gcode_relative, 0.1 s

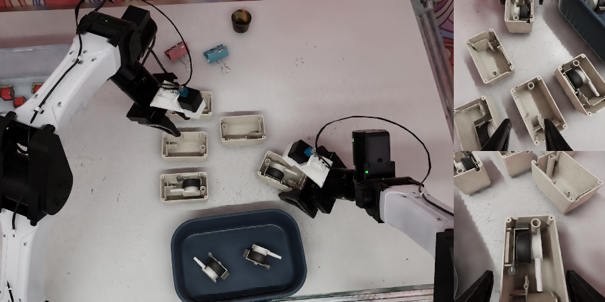R 294 -167 33, 31 67 -68, 89 -45 -4, 77. L 383 62 99, -26 -56 -79, -91 42 1, 34. Camera 10 -15 878, 38 -2 -93, 1 -100 2

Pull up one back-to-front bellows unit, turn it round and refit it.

T1 G91 G1 X-1.4 Y-5.6 Z-1.1 A4.2 B-2.4 C0.1 S78.2
T2 G91 G1 X0.0 Y0.0 Z0.0 A0.0 B0.0 C0.0 S33.1
